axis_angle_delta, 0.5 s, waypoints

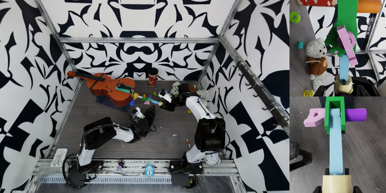R 356 -170 167, 26 68 -69, 92 -39 -4, 33. L 326 -105 165, 93 -38 -1, 0 -4 100, 34. Camera -137 -39 897, 61 -1 -79, 0 -100 1

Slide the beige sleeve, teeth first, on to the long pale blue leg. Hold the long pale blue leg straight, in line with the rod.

right rotation: 0.04 0.63 0.77 0.1; gripper: 0.0
left position: -0.5 0.3 0.5; rotation: -0.81 -0.28 -0.51 0.8; gripper: 3.5
